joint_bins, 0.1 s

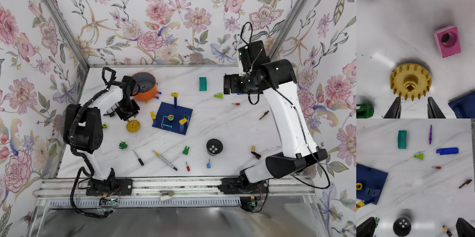R joints 18 84 110 -85 9 15, 303 -234 337, 52 0 -85, 1 -100 1, 94. L joints -13 105 76 -60 -2 -48, 328 235 71, 2 2 -100, 59 -81 0, 31. Camera -159 4 903, 50 -1 -87, -1 -100 0

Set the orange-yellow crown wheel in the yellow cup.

128 128 128 128 128 128 255 128 128 128 128 128 128 87
